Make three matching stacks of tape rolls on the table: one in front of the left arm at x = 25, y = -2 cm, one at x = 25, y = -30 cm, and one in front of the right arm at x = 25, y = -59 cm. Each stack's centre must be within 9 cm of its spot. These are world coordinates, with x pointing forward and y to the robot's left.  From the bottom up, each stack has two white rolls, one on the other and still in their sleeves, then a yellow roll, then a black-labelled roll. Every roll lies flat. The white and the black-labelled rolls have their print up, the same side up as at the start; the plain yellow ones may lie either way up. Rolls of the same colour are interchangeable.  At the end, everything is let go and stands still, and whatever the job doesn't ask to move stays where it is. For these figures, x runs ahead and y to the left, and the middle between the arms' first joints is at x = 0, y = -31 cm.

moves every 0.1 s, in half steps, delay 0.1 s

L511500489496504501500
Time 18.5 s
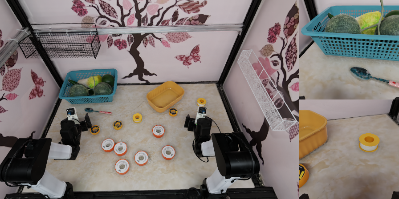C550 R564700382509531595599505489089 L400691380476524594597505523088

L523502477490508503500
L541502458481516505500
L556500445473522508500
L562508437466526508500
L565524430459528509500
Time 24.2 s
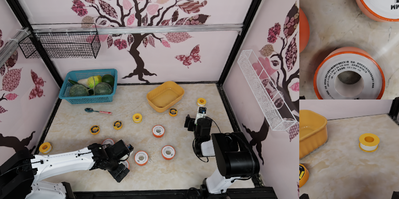C550 R564700382509531595599505489089 L462715317513598517571502430088

L520520520507500492500
L516510518505500494500
L514506515505500494500
L509502511
L506502511
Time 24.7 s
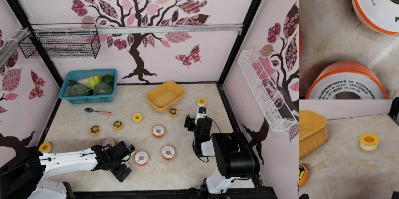C550 R564700382509531595599505489089 L465718318516597518571502430088

L505500509
L505500509
L503500508502500499491
L502500503500502500491
L501500502500502500495
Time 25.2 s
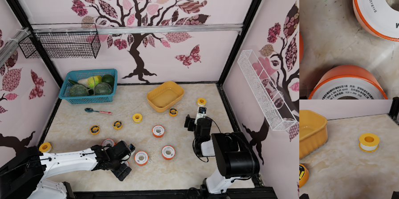C550 R564700382509531595599505489089 L465719319517597519571501430082

hold
hold
hold
L501498502500500500481
L501498502500500500481
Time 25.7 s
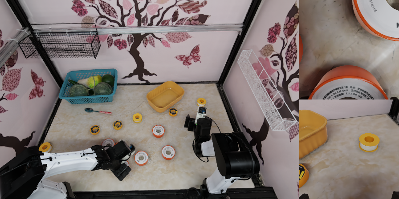C550 R564700382509531595599505489089 L465719319517597519571501429076

L501498502500500500489
L501498502500500500493
L501498502500500500493
L501498502500500500493
L501486502
L501472502500498500504
L507448502500502500500
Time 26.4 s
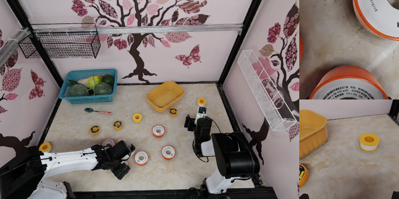C550 R564700382509531595599505489089 L465718319517597519571502429068

L514430505502506499500
L529424511502512499500
L537430512502518499500
L547448515498520501500
L551466514496522505500
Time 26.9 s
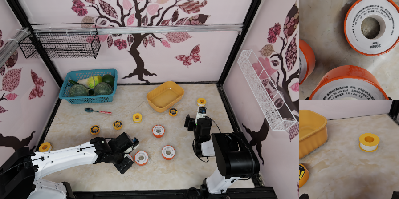C550 R564700382509531595599505489089 L471706323520596520567501426068

L555482513496524505490
L554486511498522504490
L542488505498518501490
L538496504498516501490
L531502501498512501504
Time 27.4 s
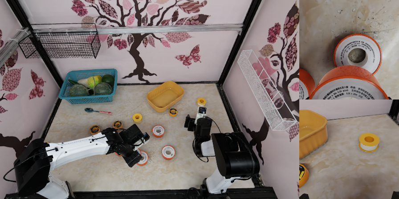C550 R564700382509531595599505489089 L482702328520596517559502419068

L530506502498510501500
L528506501498510501500
L526502500500508500490
L522504499500506497490
L516508495
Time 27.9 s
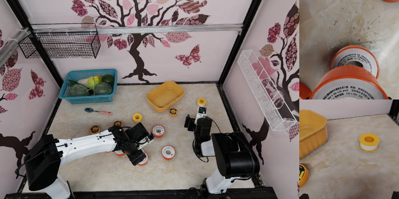C550 R564700382509531595599505489089 L486704330519597515556502417068

L515512496500504497504
L515518496
L512516496
L510510493500504500490
L507508492
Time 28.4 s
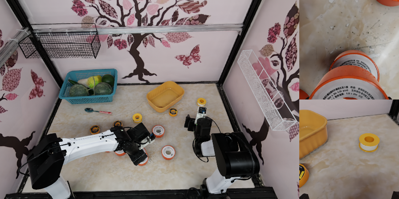C550 R564700382509531595599505489089 L487705330520597515555502417068

L505506491
L505506491500502500504
L505506491
L504506492500502500490
L499506496
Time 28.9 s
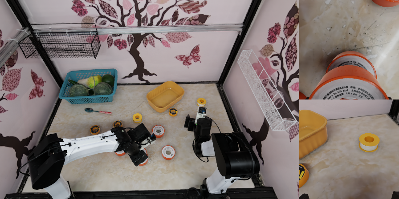C550 R564700382509531595599505489089 L488705330521597515554502416068

L496506498
L497504500498500501504
hold
hold
L500498500500500500490
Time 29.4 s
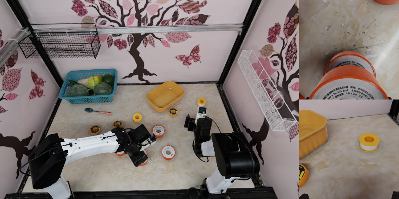C550 R564700382509531595599505489089 L488706329520597515554502416068

hold
hold
R491500502497498500488 L501510502500500500504
R481500502494494499488 L504524502
R465500504489490496494 L505532504500500500490
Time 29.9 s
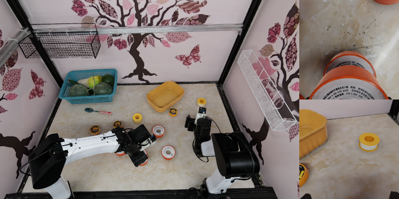C550 R564701381509532594599505489081 L488707329520597515554502416068

R449492509488486494500 L505536504
R440486514488484494500 L508524504
R441488512485486494500 L508514504502500496504
R443496508481486492500 L507508502
R444498505480488490500 L504506502
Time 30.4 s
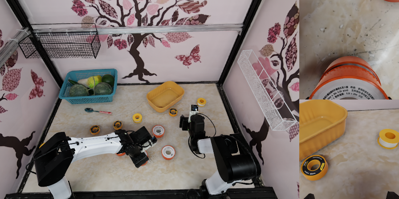C550 R553701383500540592600503499077 L489712330520597514554502416068

R445498504480488490500 L504504502502500499490
R447498503480488490500
R448496505480488490500
R448498505481488489500 L500504500500498500504
R445500504481486489500
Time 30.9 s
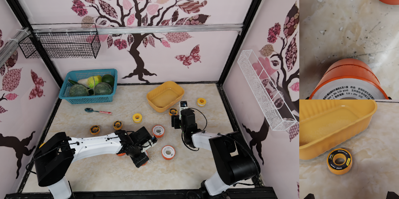C550 R540701384491550586600500510077 L489712330521597515554502416068

R446506501479486489500 L499504498500500500490
R446512501477486490500 L499502498498500501520
R444512503476486488500 L499502498498500501521
R443512501477486490500 L499488498498500501515
R442512500477484490500 L499472498
